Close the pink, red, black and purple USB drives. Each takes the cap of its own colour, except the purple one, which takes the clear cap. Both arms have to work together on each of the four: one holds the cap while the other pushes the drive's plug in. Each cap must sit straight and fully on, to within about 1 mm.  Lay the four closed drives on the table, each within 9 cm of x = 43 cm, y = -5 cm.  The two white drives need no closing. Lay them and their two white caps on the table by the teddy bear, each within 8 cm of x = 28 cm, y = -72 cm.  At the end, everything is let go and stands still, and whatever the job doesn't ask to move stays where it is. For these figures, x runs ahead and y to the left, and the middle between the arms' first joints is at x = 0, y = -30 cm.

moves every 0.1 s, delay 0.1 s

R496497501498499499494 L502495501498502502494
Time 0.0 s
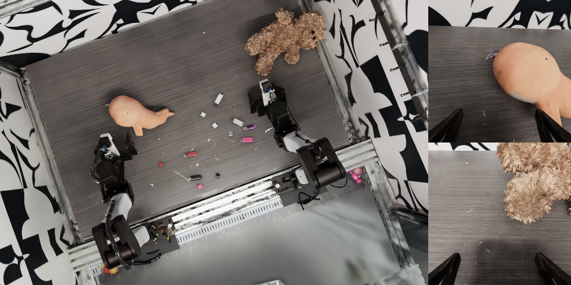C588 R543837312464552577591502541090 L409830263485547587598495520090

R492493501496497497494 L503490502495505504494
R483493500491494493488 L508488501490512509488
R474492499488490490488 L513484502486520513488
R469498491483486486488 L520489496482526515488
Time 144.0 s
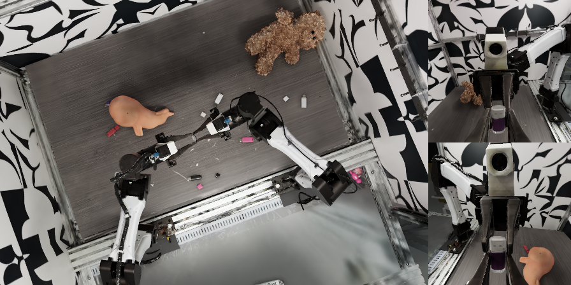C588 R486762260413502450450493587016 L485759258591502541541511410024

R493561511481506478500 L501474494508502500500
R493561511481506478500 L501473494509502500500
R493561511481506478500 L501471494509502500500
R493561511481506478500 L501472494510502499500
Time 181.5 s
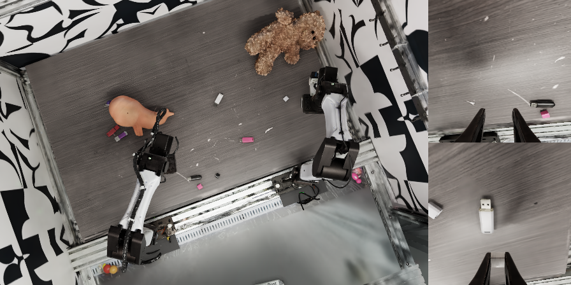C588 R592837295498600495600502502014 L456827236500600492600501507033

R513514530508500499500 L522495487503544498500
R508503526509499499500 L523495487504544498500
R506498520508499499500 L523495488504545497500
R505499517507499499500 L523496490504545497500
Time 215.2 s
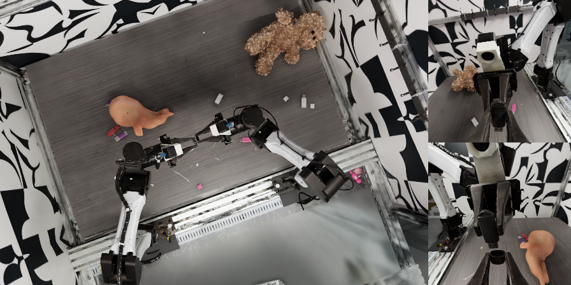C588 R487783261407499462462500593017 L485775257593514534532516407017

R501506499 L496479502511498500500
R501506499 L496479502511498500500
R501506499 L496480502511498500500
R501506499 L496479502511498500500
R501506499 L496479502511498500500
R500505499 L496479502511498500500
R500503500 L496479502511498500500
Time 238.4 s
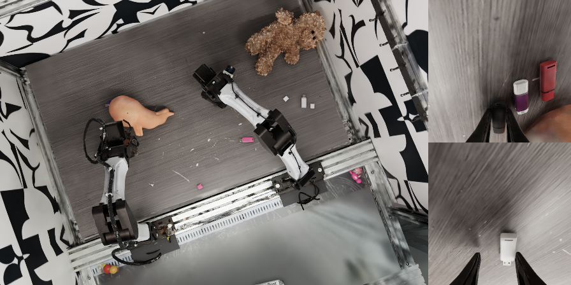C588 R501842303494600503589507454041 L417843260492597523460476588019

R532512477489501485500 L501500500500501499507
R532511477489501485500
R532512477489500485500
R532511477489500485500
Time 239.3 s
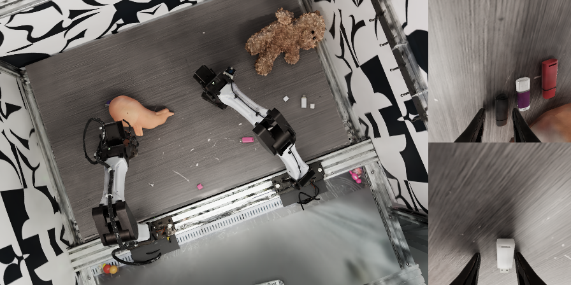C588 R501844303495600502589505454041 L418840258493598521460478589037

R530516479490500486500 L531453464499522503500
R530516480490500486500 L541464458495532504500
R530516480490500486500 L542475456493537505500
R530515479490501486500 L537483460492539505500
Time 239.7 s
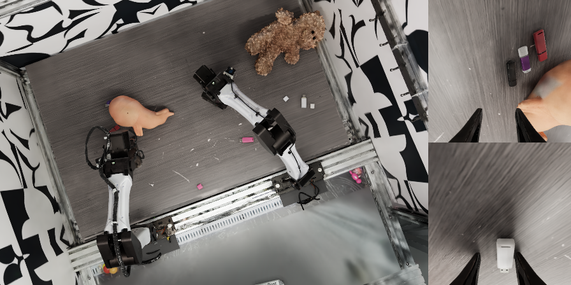C588 R501844303495600502589505454041 L427827250495597524480475595041

R530515479490501486500 L534487463492540506500
R530515479490501486500 L531488467494541506500
R530516480490501486500 L531490469495542505500
R530516480490500486500 L528491470495542505500
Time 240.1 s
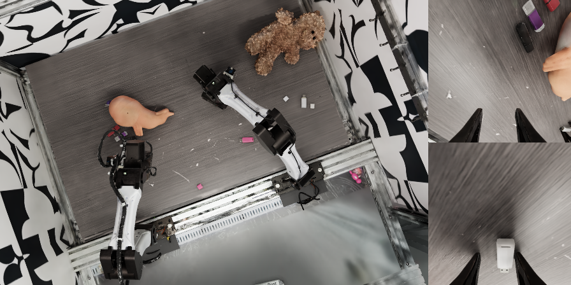C588 R501844303495600502589505454041 L439823241499598519520482596041

R530515480490500486500 L526492472495542505500
R530515479490501486500 L525493473496542505500
R530515479490501486500 L524494474496542505500
R530516480490501486500 L523494475497542504500
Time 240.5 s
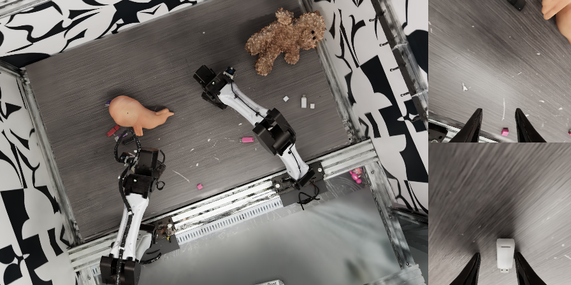C588 R501844303495600502589505454041 L448822233502599513559488580041

R530516480490500486500 L522495476497542504500
R530515479490500486500 L521496476497542504500
R530515479490501486500 L520496477497542504500
R530515480490501486500 L519497478498542503500
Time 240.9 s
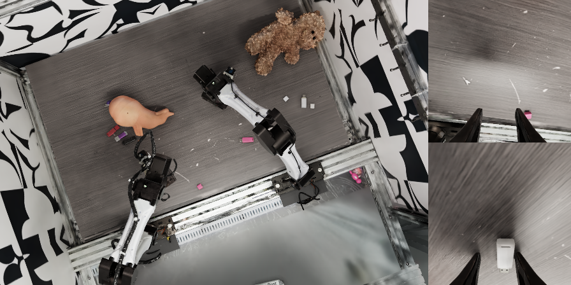C588 R501844303495600502589505454041 L456822226502600508587494549041

R530516479490501486500 L518497479498542503500
R530516479490500486500 L518498480498542502500
R530516480490500486500 L519498481498542502500
R530516479490501486500 L519499482498542502500
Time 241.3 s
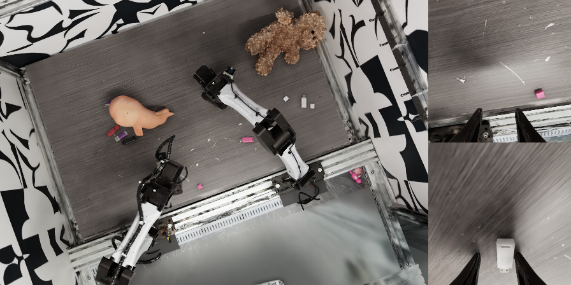C588 R501844303495600502589505454041 L462822220502600504599498510041

R530515479490501486500 L519500482498542502500
R530516479490501486500 L519503483498542502500
R530516479490500486500 L520505485497542503500
R530515479490500486500 L522508487497543503500
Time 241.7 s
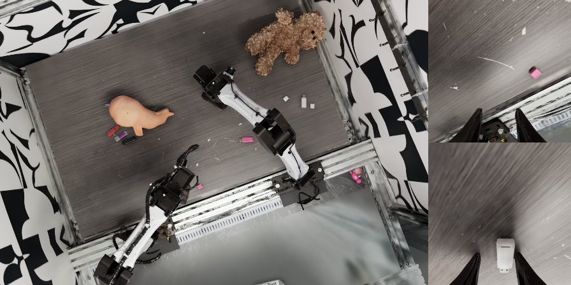C588 R501844303495600502589505454041 L468823215500600502595500468041

R530516479490501486500 L524509490497543502500
R530516479490501486500 L532514496498542500500
R530515479490501486500 L539519502499541499500
R530516479490500486500 L540522511500532498500
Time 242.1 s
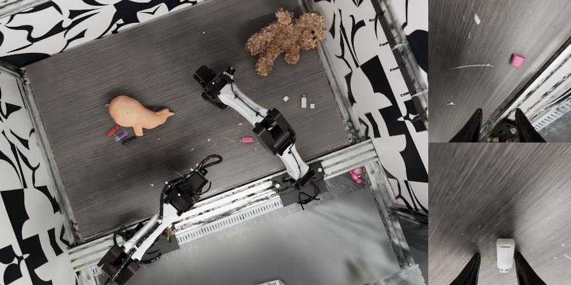C588 R501844303495600502589505454041 L475829211494600496573501432041

R530516479490500486500 L539521519502522496500
R530516479490501486500 L530509519504512494500
R530516479490501486500 L522499515504507493500
R530516479490501486500 L515493509504504494500
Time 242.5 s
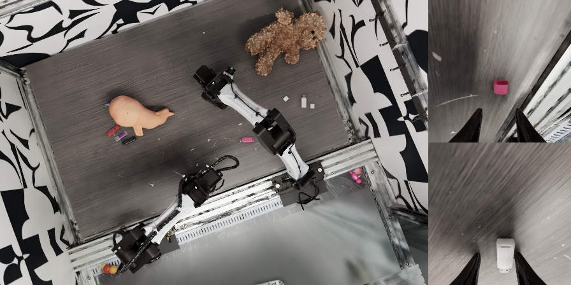C588 R501844303495600502589505454041 L482837214491599494557500418041

R530516479490500486500 L512492507503503495500
R530516479490500486500 L510492505502502496500
R531516479490500485500 L509492504502502496500
R531516479490501485500 L509492504502501496500
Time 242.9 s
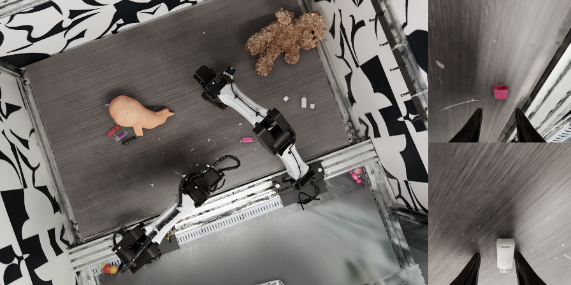C588 R501844303495600502589505454041 L483837215493600496555500417041

R530515479490501486500 L509492504502501496500
R530515479490501486500 L509492504502501496500
R530516479490500486500 L509492504502501496500
R530516479490500486500 L508492504502501496500
R530516479490501486500 L508492503501501497500
R530516479490501486500 L508492503501501497500
R530516479490501486500 L508492503501501497500
R530515479490500486500 L508492503501501497500
R530515479490500486500 L508492503501501497500
R530516479490500486500 L506494502501501497500
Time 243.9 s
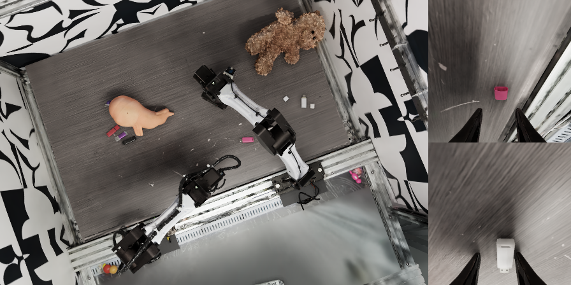C588 R501844303495600502589505454041 L484837216494600497555500417041

R530516479490501486500 L503496500
R530516479490501486500 L501498499
R530516479490501486500 L500498499
R530516479490501486500 L500498499
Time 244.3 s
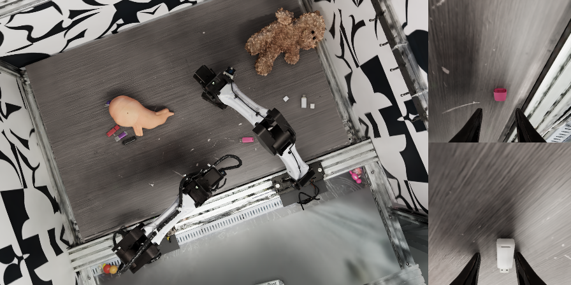C588 R501844303495600502589505454041 L485836216496600497555500416041

R530516479490500486500 L500498499
R531516479490500486500 L500498499
R531516479490501485500
R531516479490501485500
R530515479490501486494
R530515479490500486494
R530515479490500486488
R530515479490501486488
R529515479490501486488
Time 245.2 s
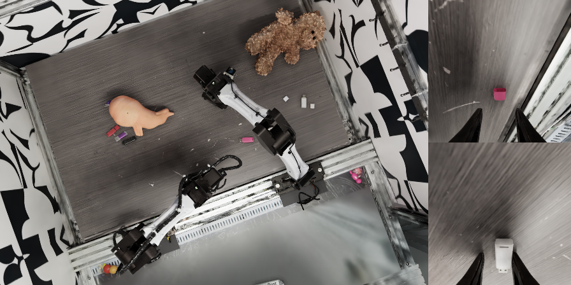C588 R502844303496600501589504454029 L486835216497600498555500416041

R528515480490501486488
R528515480490500487488
R527515480490500487490
R527515480490500487491
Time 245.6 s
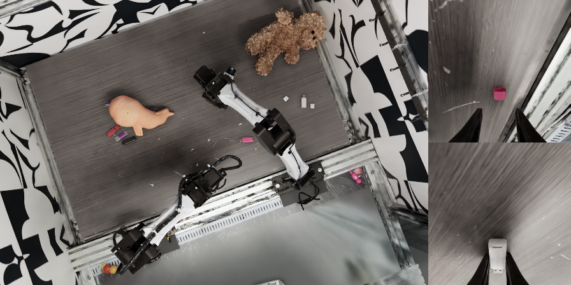C588 R502844302496600501589504454017 L486835216497600498555500416041

R527515480490501487494
R527515480491501487494
R527504480491501487504 L499508499
R527493480490500487500 L500515499
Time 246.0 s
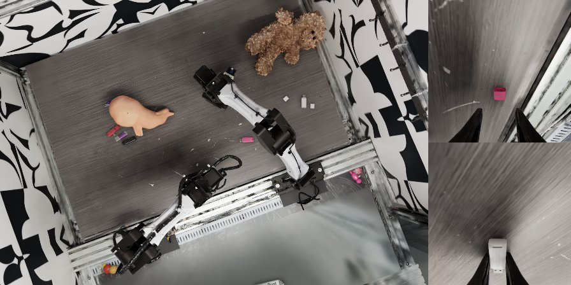C588 R502844302496600501589504454017 L485835216497600498555500416041

R535484475491500487500 L501519500
R542476470491501488500 L503519503
R553471465491501488500 L504517504
R561466464491501488500 L504516504
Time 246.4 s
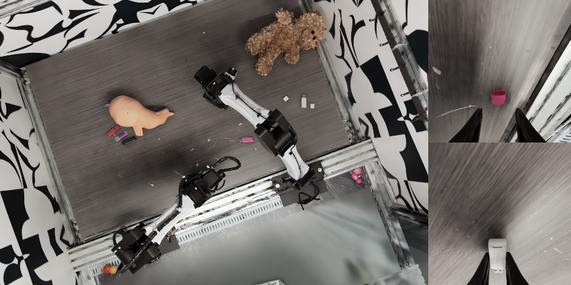C588 R504841301497600501589503454017 L485839215496600497554500416041

R562466466491501489500 L503515503
R567472468491501489500 L503513503
R570478468490501489500 L502511503
R570481467490501489500 L502510502
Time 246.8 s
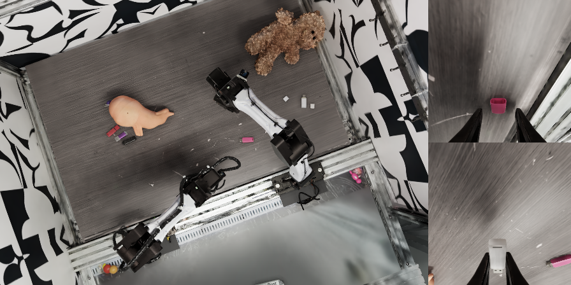C588 R514830297495600502588505453017 L485842216497600498554500416041

R569483467490501490500 L501508502
R569485466490500490500 L501508501
R569488465490500490500 L501507501
R568492465490500491500 L501507501
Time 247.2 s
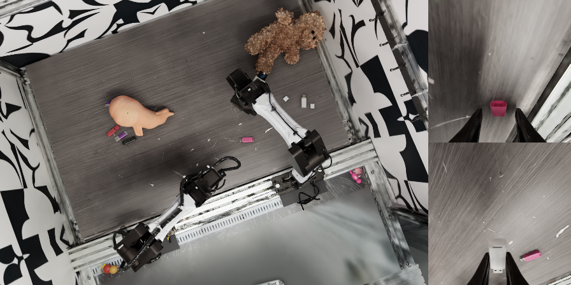C588 R529824295495600504587506451017 L485842216497600498554500416041

R568495464490500491500 L500507501
R567497463490500492500 L500507501
R565501464490500493500 L500506501
R563505465490500493500 L500507501
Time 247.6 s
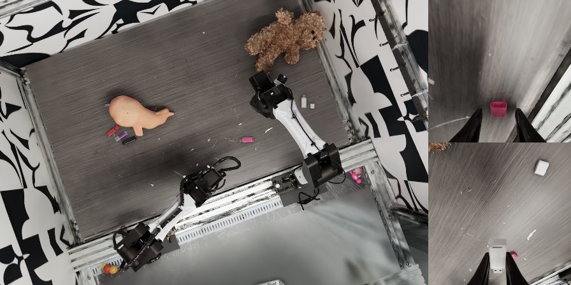C588 R545822292495600506585507448017 L485842216497600498554500416041

R561509466490500494500 L500506501
R557515470491499495500 L500507501
R554520474492499495500 L500506501
R550522478492499496500 L500506501
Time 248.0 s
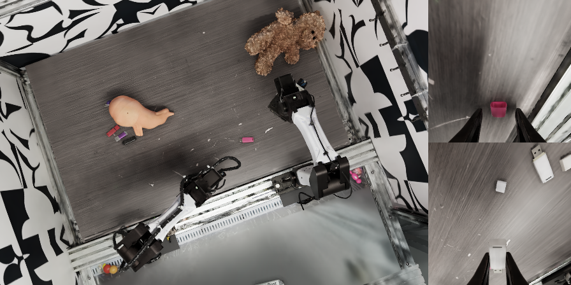C588 R561824290496600507583507444017 L485842216497600498554500416041

R540527487492498496500 L500506501
R531529494492498497500 L500506501
R524531497491497497500 L500507501
R519529492490498497500 L500505501
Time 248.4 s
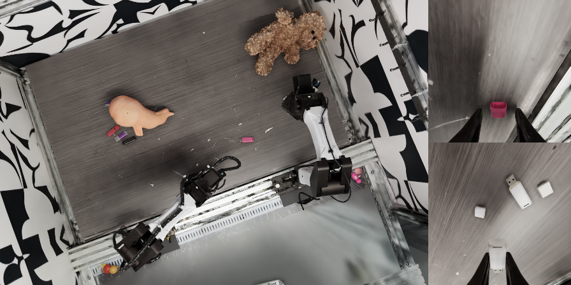C588 R572830294496599510582509443017 L485843216497600498554500416041

R515526489489498497500 L501503501
R511522487489499497500
R509521485488499497500
R509518483488500498500
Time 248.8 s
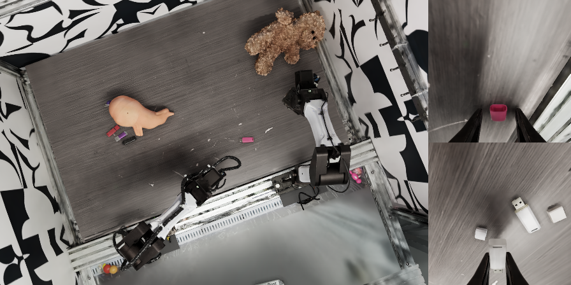C588 R574837299496599511583509445017 L485844216496600498554500416041

R509515481488500498500
R509513480488500498500
R508513478488500498500
R507514476488500498500
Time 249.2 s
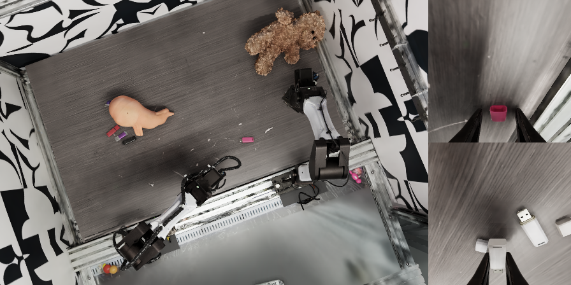C588 R574840302496599512583509445017 L485844216497600498554500416041

R508512474487501498500
R508513472487501497500
R508513469486501497500
R508512469486501497500
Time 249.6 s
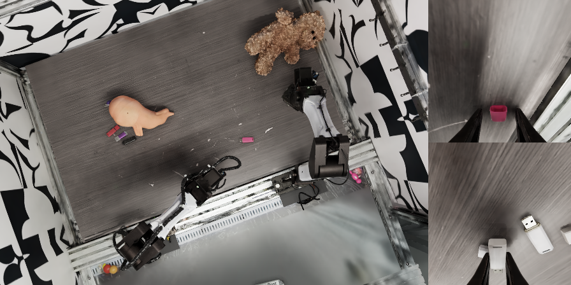C588 R574841304496599514583511446017 L485844216497600498554500416041

R508512467485501497500
R508511467485501497500
R508511466485501497500
R508511466485501497500
R508511466485501497500
R508511467485501497500
R508511467485501497500
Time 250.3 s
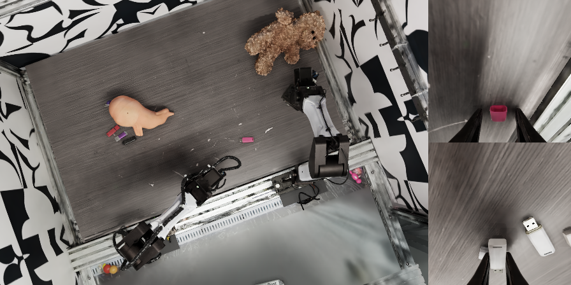C588 R574841304496599514583511446017 L485844216497600498554500416041

R507509469486501498500
R507507471487501498500
R507507471487501498500
R507507471487501498500
R507507471487501498500
R507507471487501498500
R507507471487501498500
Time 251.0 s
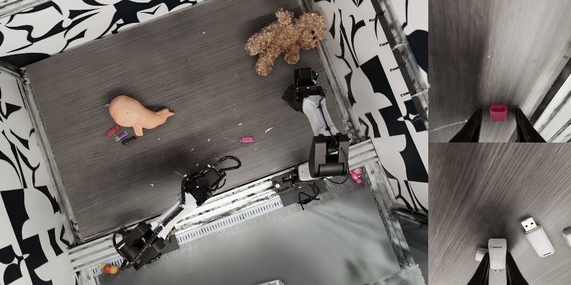C588 R575842303497599512583510445017 L485844216497600498554500416041

R506506473488500498500
R504504478490500498500
R502501484493499499500
R501500487494500499500
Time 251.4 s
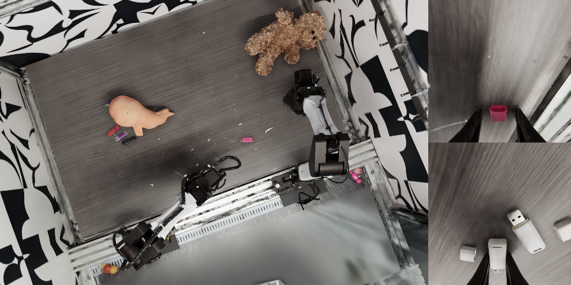C588 R576844299498600506583505444017 L485844216497600498554500416041

R501500489495500499500
R501500489495500499500
R501500490495500500500
R500500490495500500500
R500500490495500500500
R500500490496500500500
R500500491496500500500
R500500491496500500500
R500499491496500500514 L500501500500500500494
